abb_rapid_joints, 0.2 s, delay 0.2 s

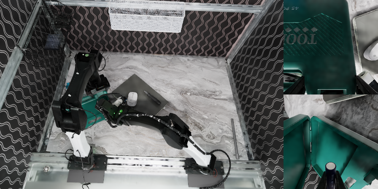R joints 68 136 113 -24 18 108, 282 245 85, 52 48 -71, -52 -48 -70, 13. L joints -6 108 106 -92 3 -34, 329 262 179, -8 -4 -100, 47 -88 0, 74. Camera -110 44 989, 47 -1 -88, 3 -100 2
T_ROB_R: MoveAbsJ [68.1,136.3,112.7,-24.4,17.6,108.2], vmax, fine, tool0;
T_ROB_R: g_MoveTo 13.2;
T_ROB_L: MoveAbsJ [-6.4,107.7,105.9,-92.0,3.3,-33.8], vmax, fine, tool0;
T_ROB_L: g_MoveTo 73.8;

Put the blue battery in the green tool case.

T_ROB_R: MoveAbsJ [67.9,137.5,113.7,-24.1,17.4,107.8], vmax, fine, tool0;
T_ROB_R: g_MoveTo 8.0;
T_ROB_L: g_MoveTo 64.1;
